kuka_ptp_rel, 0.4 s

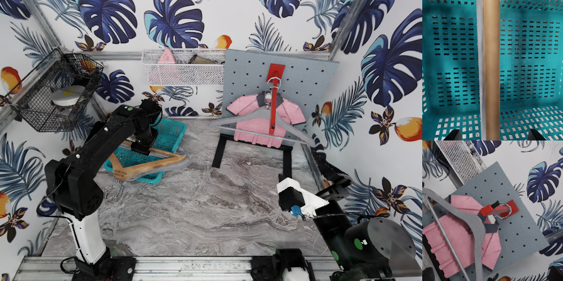R joints 2 22 61 -38 -13 -56, 165 -262 423, 97 25 2, 12 -55 83, 93. L joints -20 115 111 -75 -15 -93, 417 205 170, 26 18 -95, 94 -28 21, 53. Camera -55 -61 798, 63 0 -78, 0 -100 0

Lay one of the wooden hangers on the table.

L: PTP_REL {A1 -0.02, A2 0.42, A3 0.42, A4 -0.32, A5 0.10, A6 -0.03}
L: GRIP(53.4)
